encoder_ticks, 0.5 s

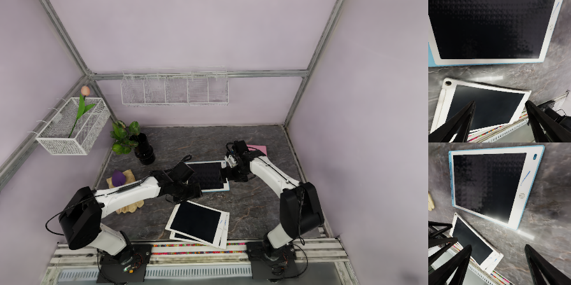R joints 21 90 66 -52 -21 10, 284 -135 106, 8 42 -90, 23 -89 -39, 86. L joints -47 89 57 -37 9 -55, 214 31 77, 10 -38 -92, 10 -91 39, 80. Camera -112 -61 874, 64 -1 -77, -2 -100 0
2282,3074,2795,1457,1811,2166,86,1510,3064,2702,1630,2147,1425,80

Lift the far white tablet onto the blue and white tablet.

2466,2955,2684,1464,1933,2546,87,1542,3037,2659,1553,2186,1592,85
